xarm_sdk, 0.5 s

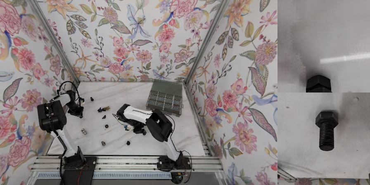R 202 -115 94, -2 -60 -80, 100 -3 -1, 56. L 339 415 33, -2 -1 -100, -12 -99 1, 25. Camera -135 -69 899, 64 0 -77, 0 -100 0
right.set_servo_cartesian([202.2, -114.5, 94.4, -179.4, 36.9, 88.8])
right.set_gripper_position(499)
left.set_servo_cartesian([339.4, 415.1, 33.5, 179.3, 1.0, -6.8])
left.set_gripper_position(222)

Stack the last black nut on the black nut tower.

right.set_servo_cartesian([200.3, -117.2, 96.3, -178.7, 37.7, 89.2])
right.set_gripper_position(503)
left.set_servo_cartesian([339.5, 415.1, 42.6, 179.3, 0.9, -6.7])
left.set_gripper_position(364)
